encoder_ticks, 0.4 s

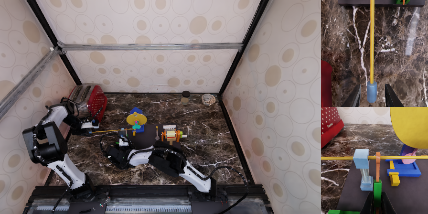R joints 72 135 88 -1 59 44, 294 151 60, 92 7 -39, 7 -100 0, 9. L joints 20 106 80 -68 15 107, 317 381 103, 4 -27 -96, -100 -8 -2, 37. Camera -127 -56 885, 64 -1 -77, -1 -100 0
2870,3583,3048,2038,2720,2544,9,2276,3249,2955,1278,2214,3266,37

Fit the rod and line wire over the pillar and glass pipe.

2870,3583,3048,2038,2720,2544,0,2276,3249,2955,1278,2219,3266,0
